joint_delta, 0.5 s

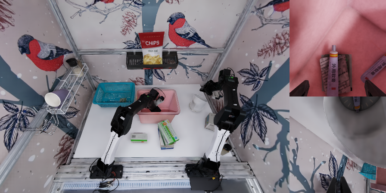R joints -18 128 135 -71 -30 112, 512 -390 219, 52 36 -78, -77 60 -23, 4. L joints -34 134 112 -44 9 19, 438 -30 55, 24 -34 -91, -83 -56 -1, 80. Camera -122 61 886, 65 0 -76, -1 -100 0

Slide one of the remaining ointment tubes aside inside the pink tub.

R478519528475451509499 L497506494527498509501
